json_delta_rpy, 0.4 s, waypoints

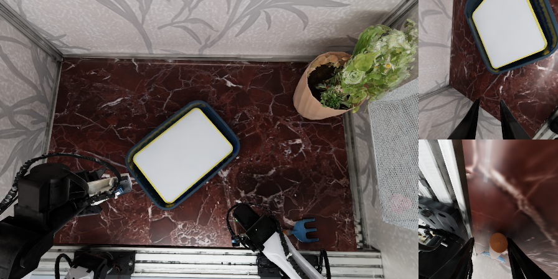R 87 -250 22, -21 -36 -91, 96 12 -26, 54. L 270 231 246, 47 -13 -87, -87 -24 -43, 29. Camera 252 -37 828, 20 0 -98, 2 -100 0

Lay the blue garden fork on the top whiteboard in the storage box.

{"right": {"grip": 0.46}, "left": {"position": {"x": 0.0, "y": -0.4, "z": -0.6}, "rotation": {"roll": 0.1, "pitch": 0.0, "yaw": 0.1}}}
